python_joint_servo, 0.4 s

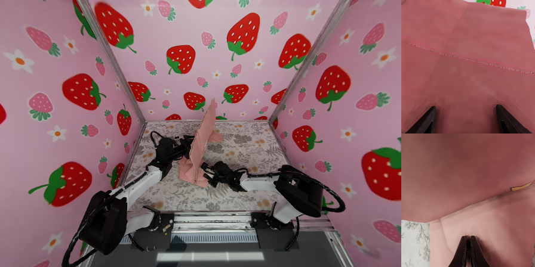R joints 54 98 38 17 -6 -5, 227 34 48, 34 66 -67, 88 -48 -1, 7. L joints -21 75 39 26 35 -100, 333 80 251, 55 -82 -14, 31 4 95, 73. Camera -52 63 799, 64 0 -77, -1 -100 0
right.servo_j([0.946, 1.706, 0.664, 0.297, -0.110, -0.092])
right.gripper.move(0.007)
left.servo_j([-0.360, 1.314, 0.679, 0.461, 0.612, -1.750])
left.gripper.move(0.073)

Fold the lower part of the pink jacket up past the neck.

right.servo_j([0.944, 1.783, 0.643, 0.408, -0.104, -0.091])
right.gripper.move(0.005)
left.servo_j([-0.361, 1.331, 0.648, 0.507, 0.610, -1.749])
left.gripper.move(0.058)
